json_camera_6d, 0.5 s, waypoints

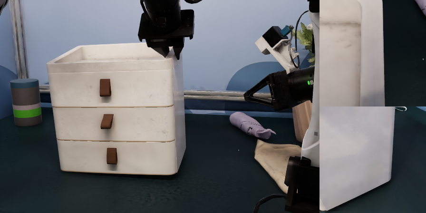R 181 -21 657, -73 17 67, 65 -16 74, 0. L 28 -111 691, 17 52 84, 98 0 -20, 15. Camera 314, 0 -97 -24
{"right": {"position": [0.181, -0.021, 0.657], "rotation": [-0.230, -0.973, -0.008, 0.649, -0.160, 0.744], "gripper": 0.000}, "left": {"position": [0.028, -0.111, 0.691], "rotation": [0.101, -0.855, 0.509, 0.979, -0.005, -0.202], "gripper": 0.015}}

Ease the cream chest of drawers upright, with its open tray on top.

{"right": {"position": [0.181, -0.021, 0.656], "rotation": [-0.231, -0.973, -0.010, 0.648, -0.161, 0.744], "gripper": 0.000}, "left": {"position": [0.039, -0.106, 0.693], "rotation": [0.127, -0.866, 0.483, 0.980, 0.035, -0.195], "gripper": 0.000}}
